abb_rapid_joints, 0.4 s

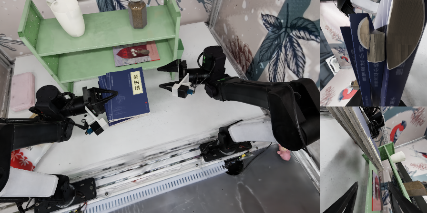R joints 8 68 23 32 -63 -79, 263 -120 205, 33 94 -11, 41 -3 91, 61. L joints -19 86 24 66 71 90, 230 56 205, 0 -100 1, 3 -1 -100, 28. Camera -126 7 714, 47 -15 -87, -29 -96 0
T_ROB_R: MoveAbsJ [8.2,67.5,23.0,31.7,-62.6,-78.7], vmax, fine, tool0;
T_ROB_R: g_MoveTo 61.2;
T_ROB_L: MoveAbsJ [-19.4,86.4,23.7,65.6,70.8,89.8], vmax, fine, tool0;
T_ROB_L: g_MoveTo 28.4;

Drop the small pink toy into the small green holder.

T_ROB_R: MoveAbsJ [6.6,61.5,39.5,-21.9,-37.9,-56.0], vmax, fine, tool0;
T_ROB_R: g_MoveTo 54.1;
T_ROB_L: MoveAbsJ [-33.3,92.0,32.0,61.1,33.3,89.4], vmax, fine, tool0;
T_ROB_L: g_MoveTo 0.0;
